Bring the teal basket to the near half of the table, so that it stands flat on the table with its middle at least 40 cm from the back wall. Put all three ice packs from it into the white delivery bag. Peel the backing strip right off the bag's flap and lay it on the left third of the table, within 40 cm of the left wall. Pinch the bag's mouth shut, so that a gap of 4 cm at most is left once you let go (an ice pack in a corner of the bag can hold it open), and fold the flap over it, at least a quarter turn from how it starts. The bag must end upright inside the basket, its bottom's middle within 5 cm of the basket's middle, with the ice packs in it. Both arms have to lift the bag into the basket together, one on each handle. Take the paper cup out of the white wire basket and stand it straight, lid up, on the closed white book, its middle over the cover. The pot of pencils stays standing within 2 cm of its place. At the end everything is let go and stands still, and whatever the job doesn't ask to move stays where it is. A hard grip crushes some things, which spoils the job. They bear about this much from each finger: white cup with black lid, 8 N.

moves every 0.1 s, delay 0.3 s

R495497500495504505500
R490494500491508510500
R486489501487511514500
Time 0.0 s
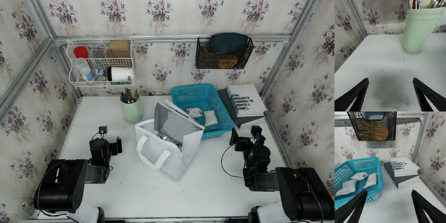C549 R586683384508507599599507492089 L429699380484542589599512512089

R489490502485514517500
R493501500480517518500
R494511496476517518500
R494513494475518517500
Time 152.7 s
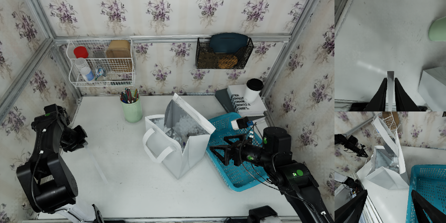C549 R543651343429540558571538560088 L408686365514597521581476554013

L496542494483496508500
L497536493486496506500
L498530492488497505500
L499526491489498504500
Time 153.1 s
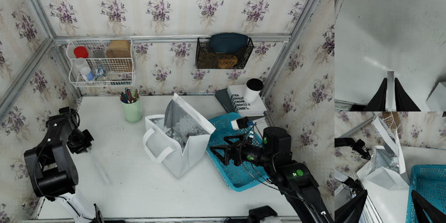C549 R543651343429540558571538560088 L407699367506600507580491559013

L500519491491499503500
L501517490492499502500
L502516490493499501500
L503517489493500500500
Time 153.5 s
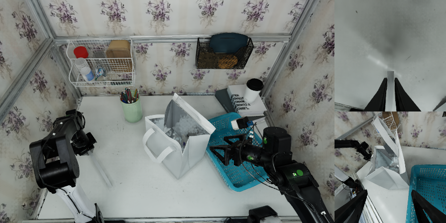C549 R543651343429540558571538560088 L406707368501600501579499561013

L503518489492500500500
L503518489492500500500
L503518490493500500500
L504515489493500500500
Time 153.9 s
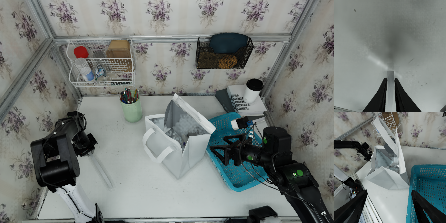C549 R543651343429540558571538560088 L406709368500600501579500562013

L504512489493500500500
L504510489493500500500
L504509489492500500500
L504509488492500499500
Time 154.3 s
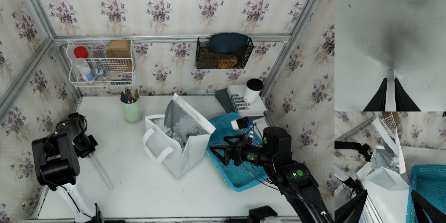C549 R543651343429540558571538560088 L406712368500600501579500562013

L504507489493500499500
L502503491495500500500
L501500494497500500500
L501500497498500500507
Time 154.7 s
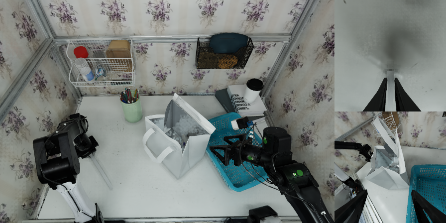C549 R543651343429540558571538560088 L406714368500600498579501561013

hold
hold
hold
hold
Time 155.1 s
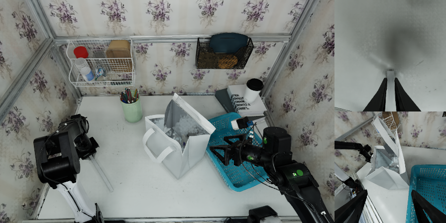C549 R543651343429540558571538560088 L407715366500600495579504561013

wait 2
L499499502
L499499502
L500499502
L500499502
R490502510500501500500 L500499502501500500514
R481503520500502500500 L499499502501500500514
R474504528501503500500 L499499502501500500509
R473506534500505500500
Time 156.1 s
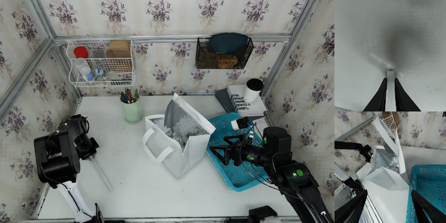C549 R543651343429540558571537560088 L407715365500600494579504561015

R475503536501506501500
R475500535502507501500
R477496523504506502500 L500494501
R477495512504505503500 L500488501
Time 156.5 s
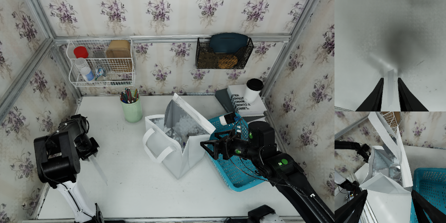C549 R534655350430543556571537560088 L407715366500600494579504561026

R480497500503504503500 L500476500
R481502494502504502500 L501467498
R481508490500503501500 L503457495502504499500
R481513487499503501500 L506450491504507499500
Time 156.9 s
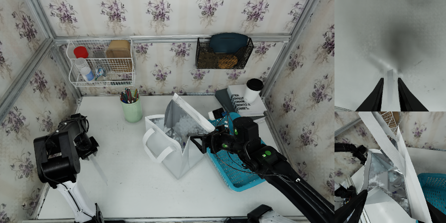C549 R527655356431542559573536558088 L407713367500600495579504561026

R485514488500503498500 L509446487507513499507
R487516488500502496500 L511446486510517499507
R491515491499501496500 L511461488507515499500
R496518494501501490500 L511463489508517498505
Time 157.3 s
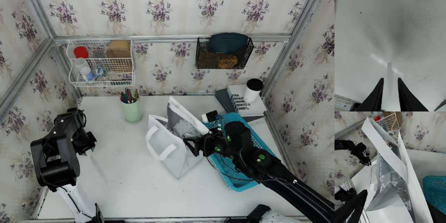C549 R520655353432540562573535558088 L407703367499600498581502559027

R499521496503500485500 L511462489509519498505
R499520497503500485500 L509468491508516498500
R500521497503499483500 L509460492511517499505
R501520497503499482500 L510457492512519499505
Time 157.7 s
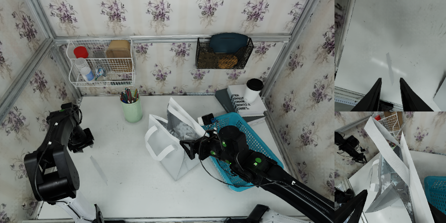C549 R518655351435540564576529558088 L409690364500600505588498547036

R501517496502499485500 L509465492510516498500
R502515497502499486490 L511461491511518498514
R502515497502499487490 L514459490512520498514
R502516496500498488494 L512468492510516498507
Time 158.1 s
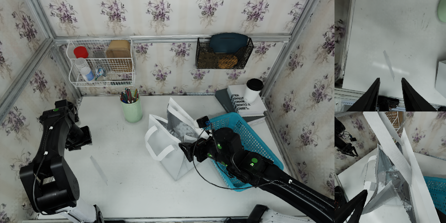C549 R518659352440544567579516560088 L412680362502599515594494532041

R501518496499498489485 L516466492511518498500
R502519496498498489485 L520465492512520498500
R502520496498498490477 L527462492514523498500
R502521495497498491484 L531460492516524498500
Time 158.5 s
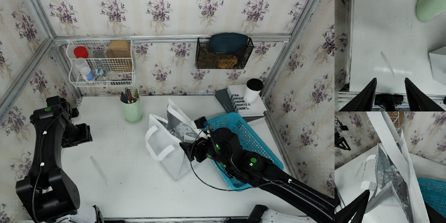C549 R518658352443545569579509560076 L414669360506597523598490517055

R502521494496498492470 L538462493517525498500
R501522493495497493478 L542466495517526497500
R500522493494497494488 L547472497516526497500
R499523492494497495500 L549475498516526497500
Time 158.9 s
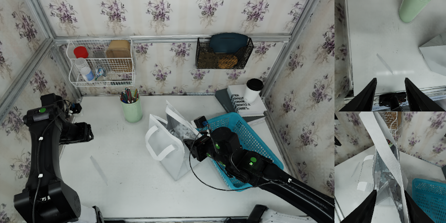C549 R519658353446544571581504559045 L420660358512594533599489497055

R499522492493497495500 L537481499513519497500
R499522492493497495500 L537484501513517497500
R499522492494497495500 L540487503514517497500
R499521493494497495500 L537490503513516498500
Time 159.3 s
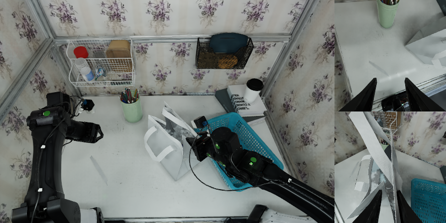C549 R519658354446544572581503559028 L433653357522589540595489472055

R499519493494497496509 L541491503513517497500
R499518493495497496509 L542490505514517497500
R500516494495498497505 L539492505513515497500
R501510494497498498524 L542491505514516496500
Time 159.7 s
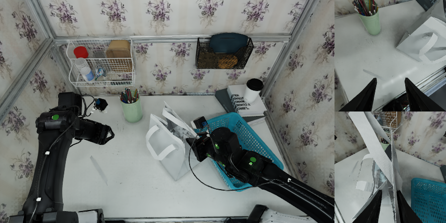C549 R519659353447546571581502559030 L444650356530585543589491456055

R501503495498499499524 L543489506514516496500
R501495497501500500513 L539489505513514496500
R504484495503501502500 L541488505514515496500
R509478493505502503500 L542489505514515495500
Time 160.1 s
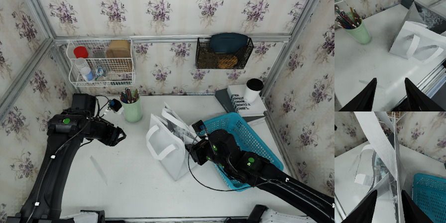C549 R520666351447553566579502561054 L456649356538582544581495441055

R510474493505502504500 L538489505513514495500
R516469488505503504500 L532489505512512495500
R521468486504504503500 L526490506511509496500
R522463488502505501486 L517493505508506496500
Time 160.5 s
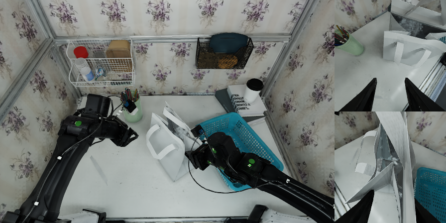C549 R521669346448559561577502563061 L469648356546577544570500429055

R521456494501506500486 L511495504506504497500
R515451503500506499469 L506496504504503497500
R512455508499506498476 L505497503504502498500
R511464510498506497488 L504498502503502498500
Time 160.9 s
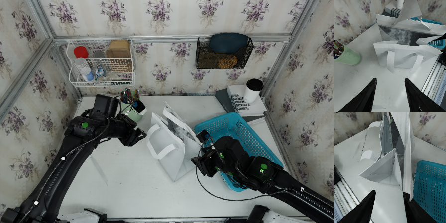C549 R527668339449565557576502565051 L476647356551573545564503423055

R511473511501506498500 L504497502503502497500
R510474510503506499477 L503497502503502498500
R509472511504505500477 L503497500502502498500
R507467514505505501492 L502497499
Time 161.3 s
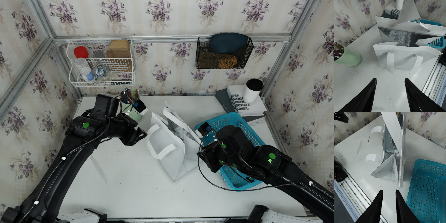C549 R528660337453572551576504565024 L476647357551572546563504423055

R506466516506505501500 L501498499
R506467515506505501500 L500499498
R506469515506505500500 L499498498
R506472515507505501500 L499499499
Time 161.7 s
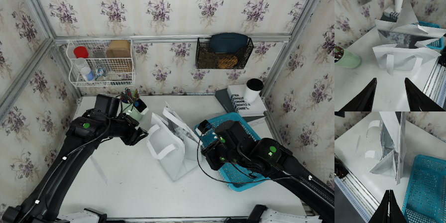C549 R530659337457577547577504564000 L477646357553571546562504422055

R506475514508505502500
R506477514509504503500
R504476515510504504500
R503475516511504505500
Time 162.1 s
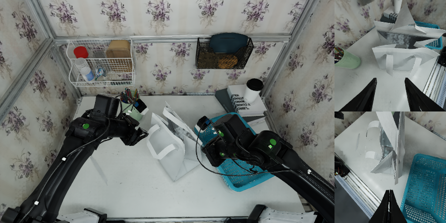C549 R530656337459580544577504564000 L477646357554570546562504422055

R502474516512504505500
R502476515511504505500
R501480512509503504500
R501487508506503503500
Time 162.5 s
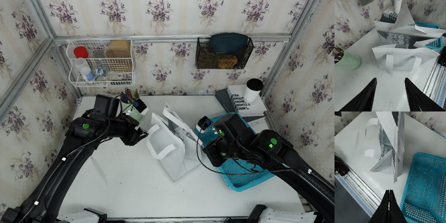C549 R531656337460581543577504563000 L477646357554570546562504422055

R500493504504502501500
R500499501
hold
hold
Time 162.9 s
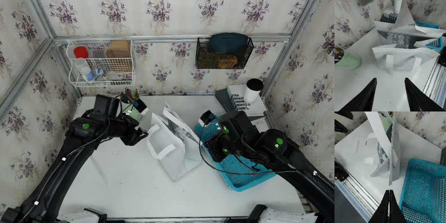C549 R531650340458575551579502562000 L477646357554570546562504422055

R500502499
R500503498
R499503498
R499503498
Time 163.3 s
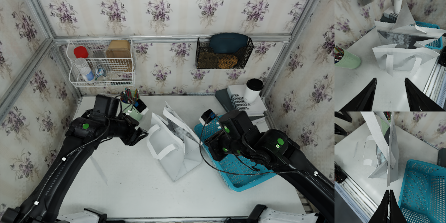C549 R532650341459574553580501561000 L477646357554570546562504422055

R499503499
R500502499
R500502499
R496507495502501502523
R493511492505502505523
R491513490508504507540
R491508494511506509524
R489504499513508510536
R489503501513509510524
R488502506513509510531
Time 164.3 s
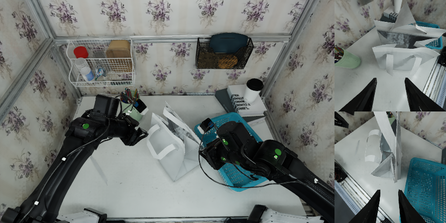C549 R530655336457572554579501561041 L477646357554570546562504422055

R488501510512509510519
R485498520510508509510
R482496527509507508500
R481495531508505507500
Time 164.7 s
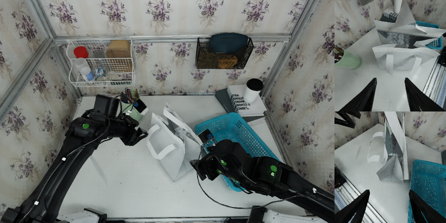C549 R526660334454563563581501559084 L477646357554570546562504422055

R483498530506503505500
R487498527505502503500
R489497520504501503500
R489498515504499502495
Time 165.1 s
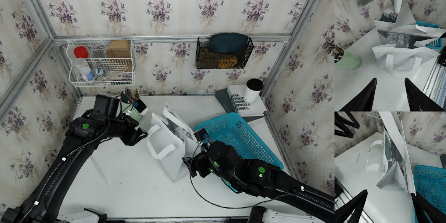C549 R521660340453556569584502555088 L477646357554570546562504422055

R491500513503499501495
R493502511502499500493
R495505509502499499490
R497506506501499499490
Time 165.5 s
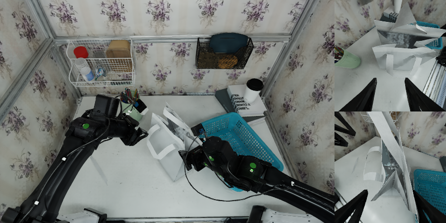C549 R518660345453552571585504553085 L477646357554570546562504422055

R498507505501500499490
R499507505501500499490
R499508504501500499490
R499509504500499499490
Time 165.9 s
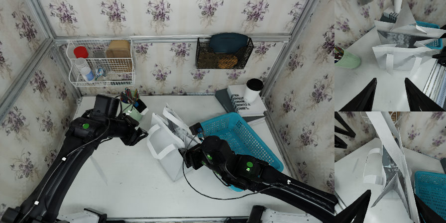C549 R517660346452551572584503554072 L477646357554570546562504422055

R499508503500499499490
R499507502500499498490
R499506502500499498490
R499506502500499498490
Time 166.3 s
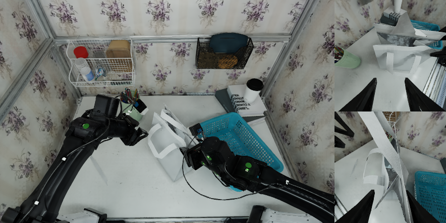C549 R517662347453550572585504553057 L477646357554570546562504422055

R499505502500499498490
R498505501500498498490
R498504501500498498490
R499504501500499498495
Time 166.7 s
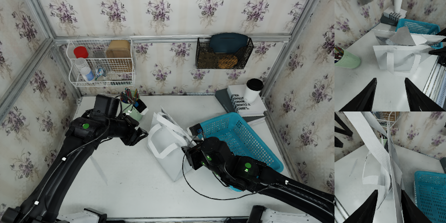C549 R517662347453550573585503553043 L477646357554570546562504422055

R500504501500499498495
R500504501500499498495
R500504501500499498505
R500504500
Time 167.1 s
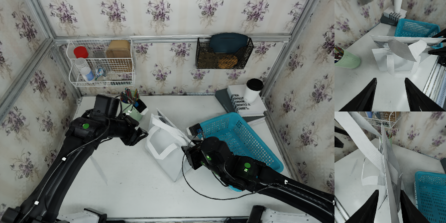C549 R516662348453550573585504553041 L477646357554570546562504422055

R501504500
R501504500
R501504500
R501504500
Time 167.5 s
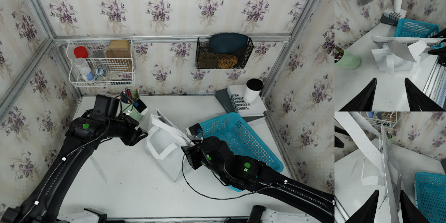C549 R516662348452549572584503554041 L477646357554570546562504422055

R501504499
R501504499499501499514
R501504499499501499505
R501502499
R500494498499501503495
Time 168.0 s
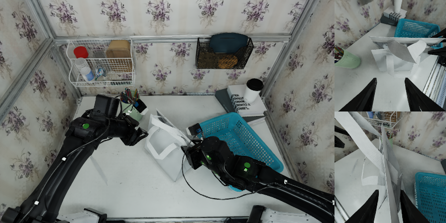C549 R516662348452549573584502554043 L477646357554570546562504422055

R500492499500501504500
R500491499500500504500
R500491499500500504500
R501490497500500504522
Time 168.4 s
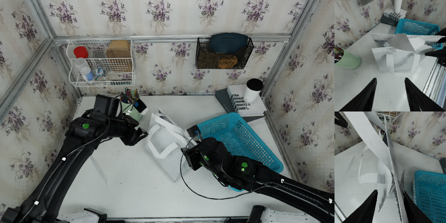C549 R517666348455552572584499554046 L477646357554570546562504422055

R501490496500500503522
R505490492500501502512
R509490488500501501500
R514487481499501500500
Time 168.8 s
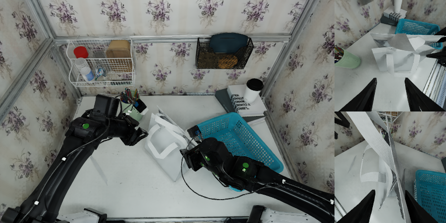C549 R517665347453553571584501555062 L477646357554570546562504422055

R518486476499502499500
R519485478497503497500
R519484482496503496500
R517482491494504494475
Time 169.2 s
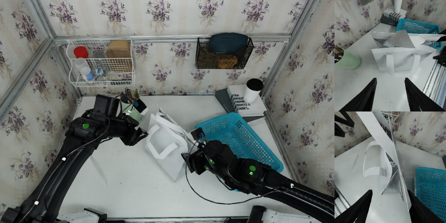C549 R519664342452554569583503556068 L477646357554570546562504422055

R515482495492504492475
R512482498490503491465
R509485500489502489478
R510488501488501488468
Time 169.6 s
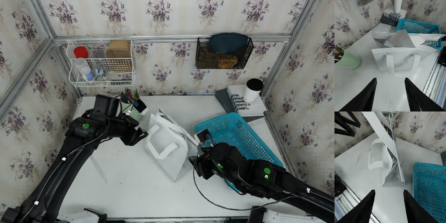C549 R524658336453559566583504555050 L477646357554570546562504422055

R510488501487501488479
R509494500490500491494
R508501498494500493500
R507507497497499495500
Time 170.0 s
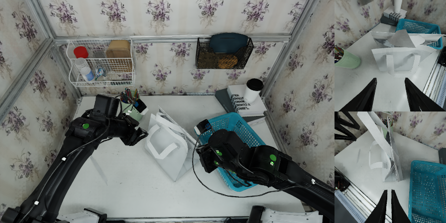C549 R525651336459568560584503554003 L477646357554570546562504422055

R504504499499500496500
R502501502
R501500503
R500499503
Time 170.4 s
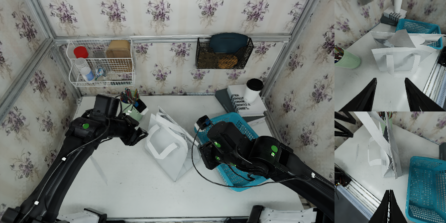C549 R527650335462575555584503553000 L477646357554570546562504422055

R500499503
R500498503
R500497503
R500497502
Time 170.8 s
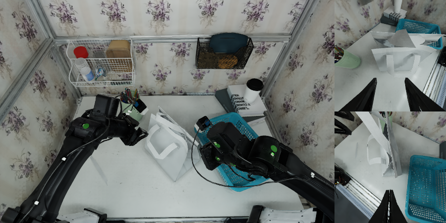C549 R527651335463576554584503553000 L477646357554570546562504422055

R500499502
R500500501
hold
hold
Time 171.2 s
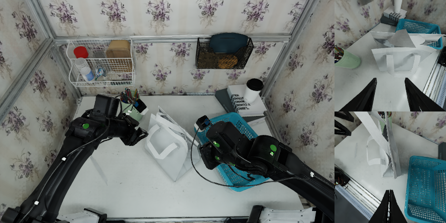C549 R527650335464575555585502553000 L477646357554570546562504422055

R506502512496496498500
R512504524492491495500
R510505529490489494500
R500508523489485493500
R487510511489485495500
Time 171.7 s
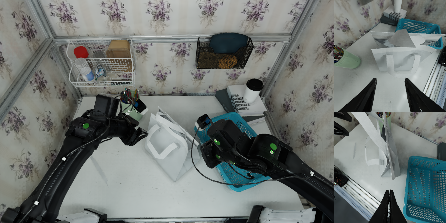C549 R529650338466576555585501552000 L477646357554570546562504422055

R480510505490488496500
R479508494493492498500
R480505486495495499500
R480503479496497500500
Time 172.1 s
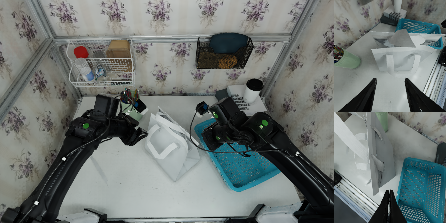C549 R530652349468583547582499558000 L477646357554570546562504422055

R479502478497499501500
R482507482497501501500
R485513485497502501500
R490520489497502500500
